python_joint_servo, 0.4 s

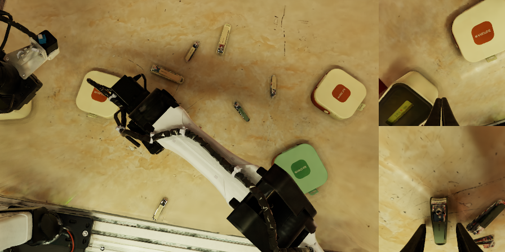R joints 57 136 110 -65 1 8, 254 76 20, 1 -1 -100, 74 -67 1, 38. L joints 11 87 69 -61 2 45, 297 361 138, 19 1 -98, -56 -82 -11, 0. Camera 150 0 767, 18 3 -98, 16 -99 0
right.servo_j([0.986, 2.365, 1.922, -1.126, 0.024, 0.138])
right.gripper.move(0.038)
left.servo_j([0.191, 1.515, 1.210, -1.071, 0.028, 0.794])
left.gripper.move(0.000)

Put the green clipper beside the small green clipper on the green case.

right.servo_j([0.986, 2.364, 1.894, -1.103, 0.016, 0.143])
right.gripper.move(0.039)
